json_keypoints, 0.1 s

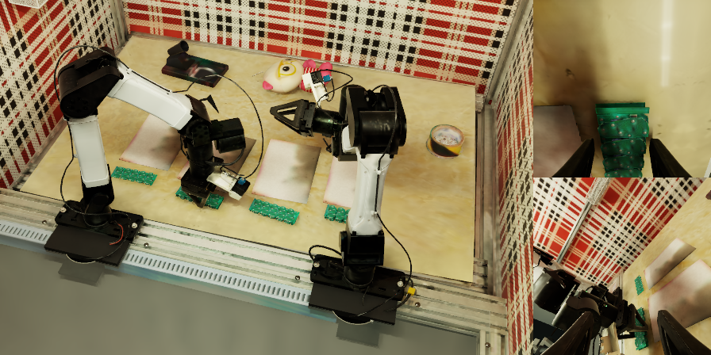R 287 -54 184, 0 100 -1, 62 0 -79, 58. L 136 89 22, 0 0 -100, -99 14 0, 49. Camera -705 -290 1068, 66 18 -73, 26 -97 0
{"right": {"points": [286.7, -173.5, 185.1, 262.7, -53.4, 215.0, 310.8, -53.7, 153.9]}, "left": {"points": [135.5, 89.1, 141.8, 101.7, 94.2, 21.7, 169.7, 84.5, 21.8]}}

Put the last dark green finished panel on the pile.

{"right": {"points": [286.6, -173.6, 185.3, 262.3, -53.5, 215.6, 311.0, -53.8, 153.8]}, "left": {"points": [134.3, 90.1, 140.4, 103.6, 95.3, 20.4, 164.9, 86.4, 20.3]}}
